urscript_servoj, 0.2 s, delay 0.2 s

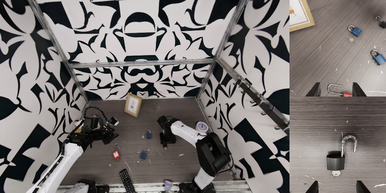R joints 27 99 66 -57 0 26, 268 -164 62, 0 0 -100, 2 -100 0, 51. L joints -10 65 53 -40 26 31, 281 177 200, 44 -54 -71, -77 -64 1, 45. Camera -62 -17 877, 70 0 -72, -2 -100 -2
servoj([0.4761, 1.7334, 1.1535, -0.9977, 0.0007, 0.4598]) # right
rq_move(119) # right
servoj([-0.1742, 1.1410, 0.9334, -0.6898, 0.4529, 0.5375]) # left
rq_move(134) # left

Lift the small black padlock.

servoj([0.4806, 1.7807, 1.1168, -0.9230, -0.0040, 0.4911]) # right
rq_move(118) # right
rq_move(131) # left
